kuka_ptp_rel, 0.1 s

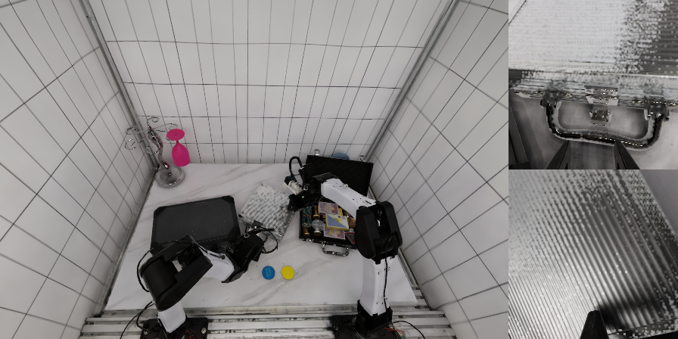R joints 17 119 94 -49 -23 -7, 417 -108 80, 12 43 -90, 48 -82 -33, 0. L joints -50 101 33 26 -26 -13, 304 55 27, 77 -24 -60, -37 -92 -11, 36. Camera -100 76 877, 68 -3 -73, -2 -100 2

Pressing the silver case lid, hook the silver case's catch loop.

L: PTP_REL {A1 0.05, A2 -0.05, A3 0.06, A4 -0.21, A5 0.24, A6 0.00}
L: GRIP(35.0)
